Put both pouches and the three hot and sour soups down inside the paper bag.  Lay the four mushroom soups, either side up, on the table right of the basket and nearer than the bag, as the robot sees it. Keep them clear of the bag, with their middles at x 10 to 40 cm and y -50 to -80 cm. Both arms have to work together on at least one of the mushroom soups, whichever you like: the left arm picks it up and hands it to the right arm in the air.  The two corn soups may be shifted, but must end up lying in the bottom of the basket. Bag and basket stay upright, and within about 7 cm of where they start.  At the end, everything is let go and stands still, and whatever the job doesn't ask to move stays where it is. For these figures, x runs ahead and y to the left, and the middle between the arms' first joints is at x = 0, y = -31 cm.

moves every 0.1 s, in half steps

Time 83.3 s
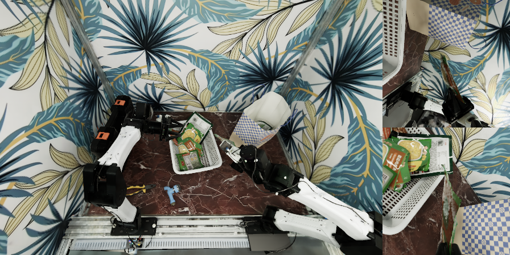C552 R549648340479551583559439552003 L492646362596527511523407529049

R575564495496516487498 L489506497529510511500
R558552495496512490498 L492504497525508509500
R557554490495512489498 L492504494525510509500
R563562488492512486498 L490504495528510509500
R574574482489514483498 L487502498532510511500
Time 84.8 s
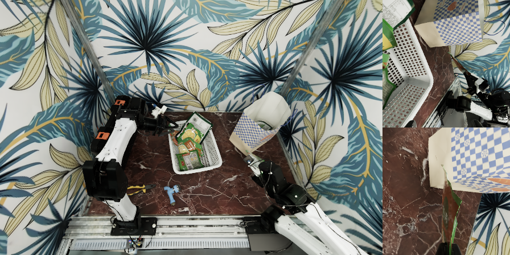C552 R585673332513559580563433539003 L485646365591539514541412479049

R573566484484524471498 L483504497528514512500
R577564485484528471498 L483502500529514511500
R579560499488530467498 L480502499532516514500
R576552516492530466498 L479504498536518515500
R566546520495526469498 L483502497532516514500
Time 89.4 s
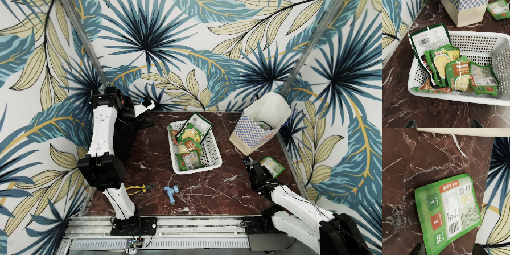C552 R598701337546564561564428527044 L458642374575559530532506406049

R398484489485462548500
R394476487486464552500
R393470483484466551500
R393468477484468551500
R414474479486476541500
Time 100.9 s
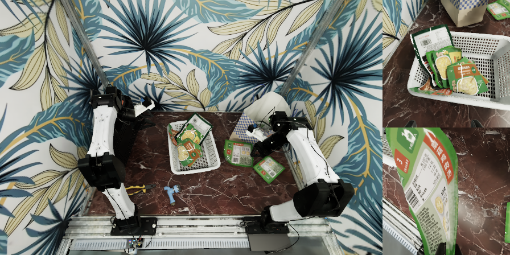C552 R575663339461592503580532550004 L458642374575559530532506406049

R536534460493496510498
R547544450490500510498
R532532464491498508498
R525534465491496508498
R525544460487496510498
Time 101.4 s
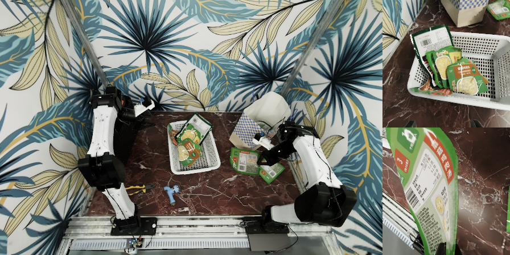C552 R583670331460592499581536547004 L458642374575559530532506406049

R534558449483498511498
R525540465487498510498
R519544465486494511498
R519552462481494509498
R524570450473494512498
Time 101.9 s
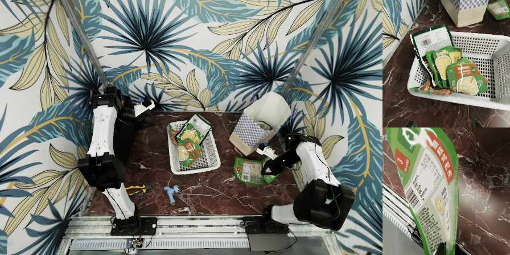C552 R589680323456589491580544541004 L458642374575559530532506406049

R519552462477494511498
R517558465473492512498
R515564464470492515498
R512566461466494516498
R511572462461492517498
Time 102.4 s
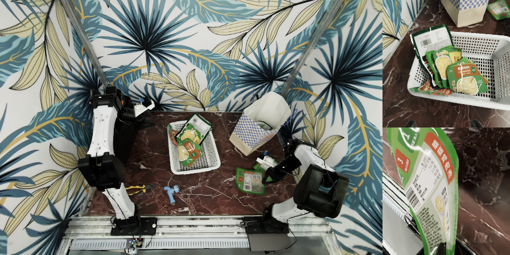C552 R592692317451583475576555534004 L458642374575559530532506406049

R507568469463492519498
R502554473468492516498
R501548477473494515498
R499540482477496514498
R496538482474496513498
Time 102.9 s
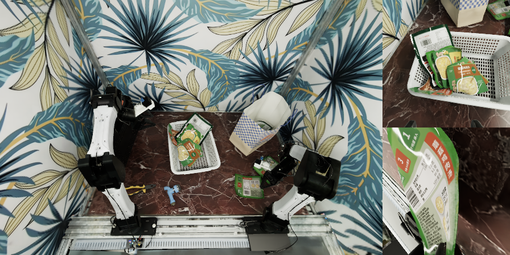C552 R593702315446576462571564528004 L458642374575559530532506406049

R495530480477498514498
R499518484483498508516
R502512487489496505516
R506510489490496504530
R503504486487498507519
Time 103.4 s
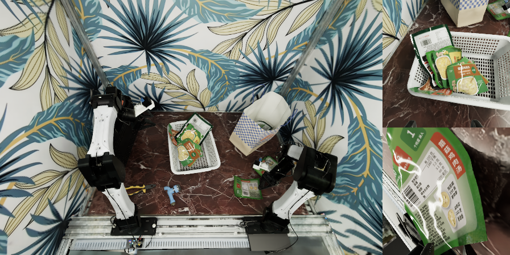C552 R594705315446574460570566526031 L458642374575559530532506406049

R507502487486498508519
R512502489488500508510
R514500492488498508505
R514500492488498508500
R516500493488498508500
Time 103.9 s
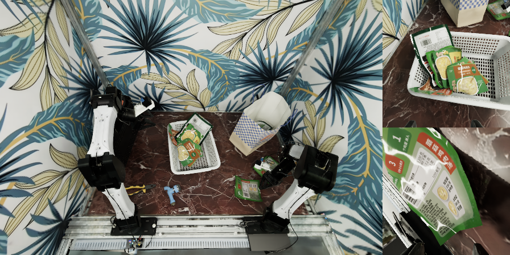C552 R596706316446574460571566526044 L458642374575559530532506406049

R512498489486498508500
R506496486486498508500
R500496483487496510500
R496494482486498511500
R496494482486498511500
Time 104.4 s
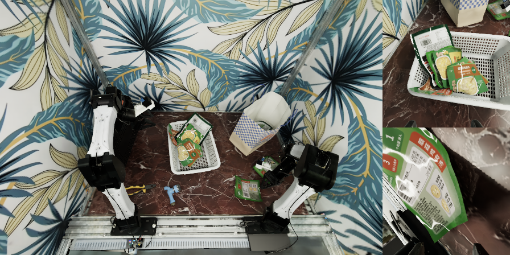C552 R598707316445573459570567526044 L458642374575559530532506406049

R495494483487498510500
R496492487491498505500
R497492491494500503500
R499494496
hold
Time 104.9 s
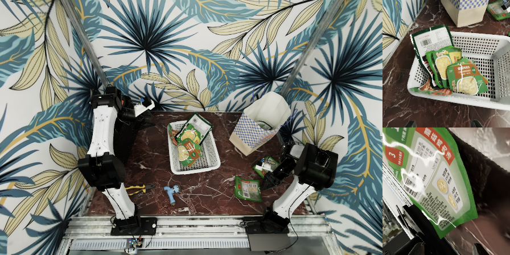C552 R598706314444569455568570523044 L458642374575559530532506406049

hold
hold
hold
R505486509512500489493
R511470514525500479493
R491448522535502470488
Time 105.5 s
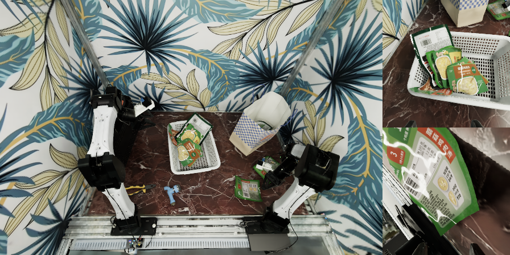C552 R598703315447574459571566527037 L458642374575559530532506406049

R467432526541502464492
R430428525539502469488
R406428523536502474491
R393428527533506483488
R389426531531510487492
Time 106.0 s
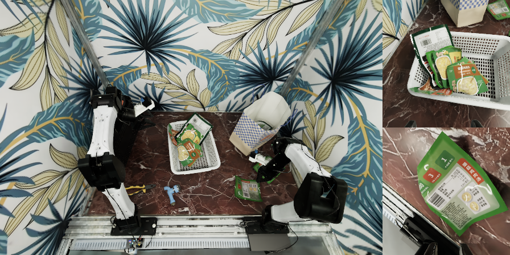C552 R584689319467592478579540547018 L458642374575559530532506406049

R390424546530512491490
R391420562531514492493
R402430565528516495493
R415444561524516496500
R423456562523516498500
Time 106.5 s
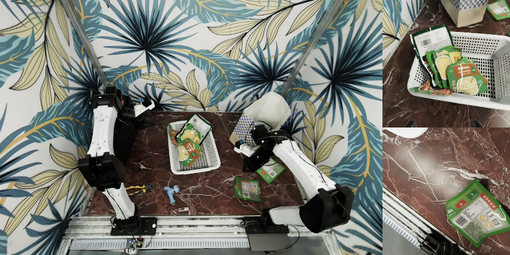C552 R565675326473596490580528553003 L458642374575559530532506406049

R448474552518514499500
R442478555521512499496
R433478560524510499500
R415472570527506499500
R433478560524506502500
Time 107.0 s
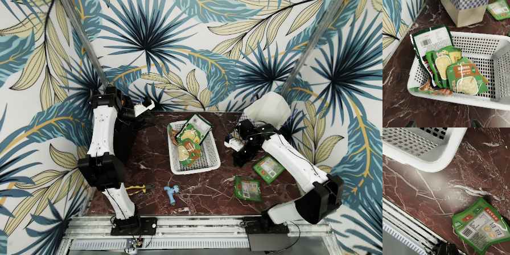C552 R554672332477597495581522554000 L458642374575559530532506406049

R433486563524508502500
R428494563525506501500
R406496570528504501500
R425496560525504504500
R429504562527506505500
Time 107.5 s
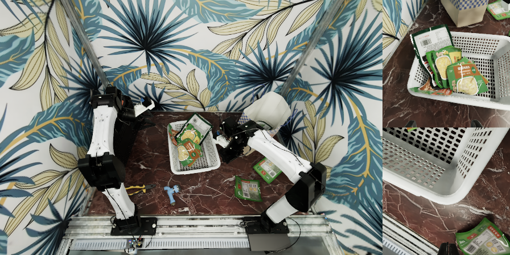C552 R543673338482598500582515556000 L458642374575559530532506406049

R428514563527506502500
R412524567528504501500
R418544561528502498500
R436558555530504497500
R453562550530504497500
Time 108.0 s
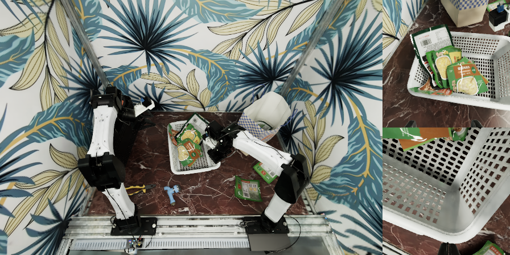C552 R533683343490599506582505558000 L458642374575559530532506406049

R465574541524504499500
R468582539521504505500
R471560536520504509500
R475546526519504512500
R481538518521504513500
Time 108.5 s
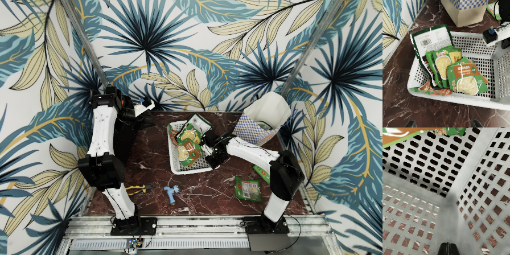C552 R533698344495600509582499557000 L458642374575559530532506406049

R494526500518502513500
R506510480514502512500
R521500461508502506500
R528502451
R533504447
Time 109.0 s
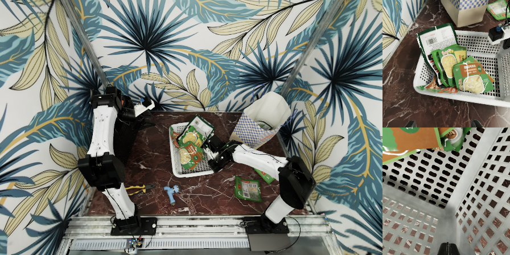C552 R536699340489598516582499557000 L458642374575559530532506406049

R537508443
R528510457
R518512469
R502470490497502497514
R491424503497502497510
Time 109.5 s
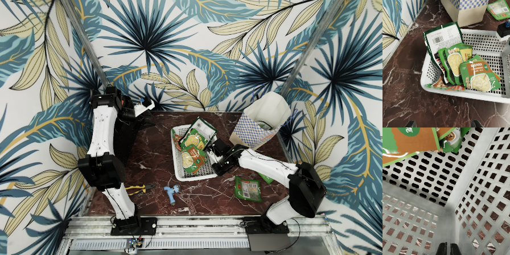C552 R540696336490598516582499557007 L458642374575559530532506406049

R491428503499502499508
R487452504
R492488500
R490496501
R483494511507502507500
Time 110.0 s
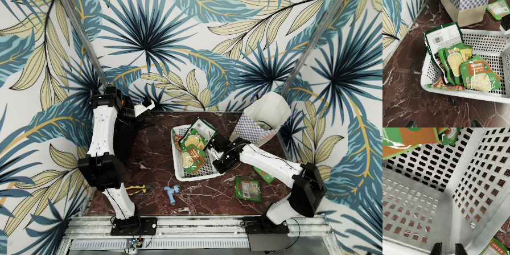C552 R541689335494599512582498557011 L458642374575559530532506406049

R478492515508502509500
R478492515508500509500
R483492514508500509500
R486494511507500507500
R491494508504500504500
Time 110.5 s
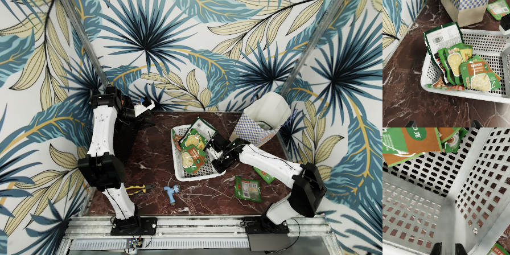C552 R538689336491599515582499557011 L458642374575559530532506406049

R496496504
hold
hold
hold
R499464501500484503505
R498432504500468506505
